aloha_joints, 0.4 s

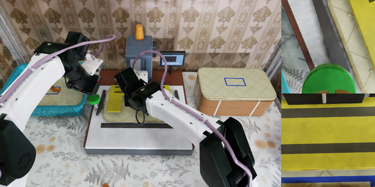R joints 38 139 124 -39 26 31, 511 23 105, 68 0 -73, 0 -100 0, 51. L joints -15 125 124 -68 3 8, 490 190 168, 34 -13 -93, -35 -94 0, 0. Camera 8 -4 704, 66 3 -75, 2 -100 -2
[-0.262, 2.183, 2.169, -1.186, 0.058, 0.148, 0.00, 0.655, 2.427, 2.165, -0.676, 0.449, 0.534, 0.55]

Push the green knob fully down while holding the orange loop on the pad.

[-0.264, 2.174, 2.042, -1.069, 0.052, 0.148, 0.00, 0.651, 2.425, 2.143, -0.671, 0.432, 0.533, 0.44]
